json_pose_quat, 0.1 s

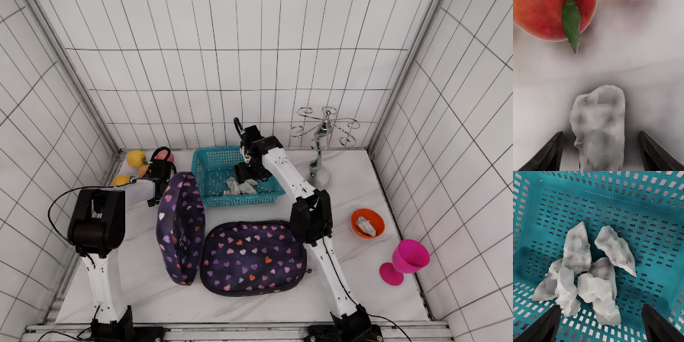R 503 -33 105, 27 25 -93, 38 -92 -14, 76. L 490 302 16, 47 23 -85, 37 -93 -4, 68. Camera -125 -58 887, 64 0 -76, -1 -100 0
{"right": {"position": [0.503, -0.033, 0.105], "rotation": [0.101, -0.966, -0.179, -0.159], "gripper": 0.076}, "left": {"position": [0.490, 0.302, 0.016], "rotation": [0.071, -0.945, -0.178, -0.264], "gripper": 0.068}}

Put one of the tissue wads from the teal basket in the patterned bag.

{"right": {"position": [0.487, -0.038, 0.045], "rotation": [0.086, -0.979, -0.167, -0.081]}, "left": {"position": [0.497, 0.303, 0.008], "rotation": [0.067, -0.944, -0.180, -0.267], "gripper": 0.070}}
